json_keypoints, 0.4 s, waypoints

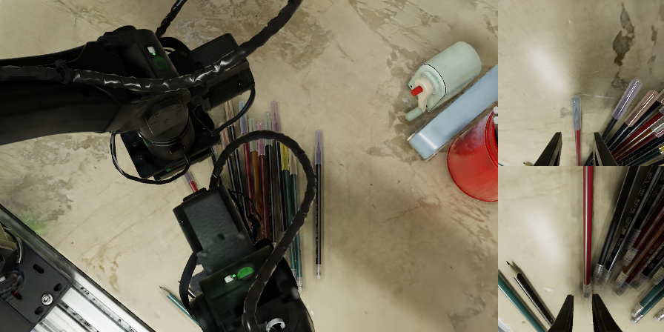R 165 37 28, 5 8 -100, 91 -41 1, 20. L 238 189 44, -4 -8 -100, 91 -42 -1, 29. Camera 150 14 756, 19 14 -97, 61 -79 0
{"right": {"points": [159.2, 27.4, 147.6, 146.6, 45.4, 28.0, 182.9, 29.0, 28.3]}, "left": {"points": [243.8, 199.0, 163.4, 260.9, 178.8, 43.8, 216.1, 199.7, 44.1]}}

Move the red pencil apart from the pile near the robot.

{"right": {"points": [161.4, 27.8, 127.4, 148.8, 45.7, 7.8, 185.1, 28.8, 8.1]}, "left": {"points": [243.9, 199.0, 161.5, 261.9, 179.7, 41.8, 216.6, 200.5, 42.0]}}
